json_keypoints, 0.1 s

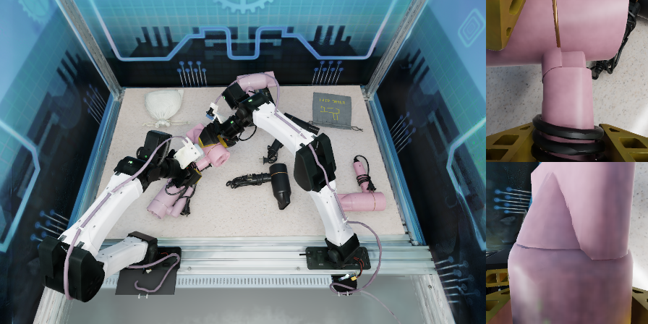R 329 117 175, -29 76 -58, 41 -45 -79, 65. L 247 160 165, 40 -49 -78, -80 -59 -3, 44. Camera -172 -1 943, 50 0 -87, 0 -100 0
{"right": {"points": [363.6, 25.2, 244.5, 311.7, 135.8, 208.8, 346.6, 97.8, 141.3]}, "left": {"points": [199.9, 218.5, 258.4, 221.8, 140.8, 164.1, 272.9, 178.6, 166.3]}}

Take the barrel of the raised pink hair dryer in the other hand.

{"right": {"points": [362.5, 24.2, 246.2, 319.0, 126.2, 195.1, 337.2, 106.4, 159.6]}, "left": {"points": [200.0, 218.4, 259.6, 211.7, 133.0, 164.9, 283.6, 186.1, 168.0]}}
